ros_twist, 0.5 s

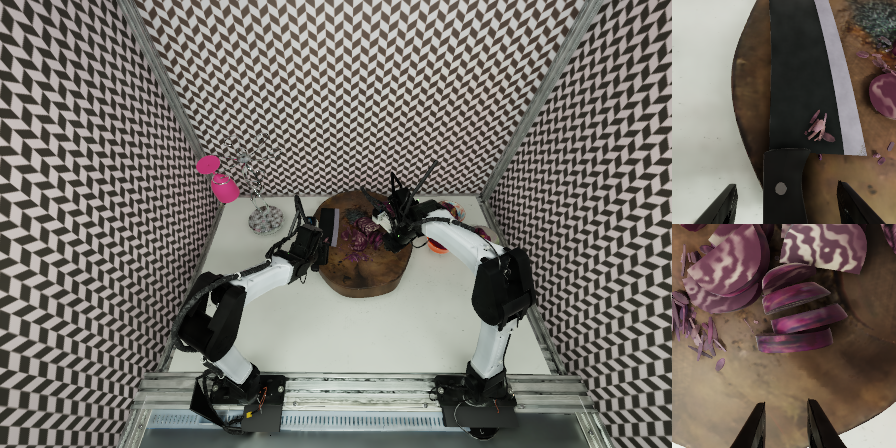R 394 -111 132, 24 20 -95, 64 -77 0, 27. L 400 136 107, 70 -13 -70, -13 -99 6, 64. Camera -112 46 882, 62 2 -78, 1 -100 -2

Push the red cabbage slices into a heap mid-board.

right_twist: {linear: {x: 0.009, y: 0.004, z: -0.043}, angular: {x: 0.00, y: -0.01, z: 0.01}}
right_gripper: {position: 0.026}
left_twist: {linear: {x: -0.082, y: 0.047, z: 0.080}, angular: {x: 0.00, y: 0.00, z: 0.01}}
left_gripper: {position: 0.065}
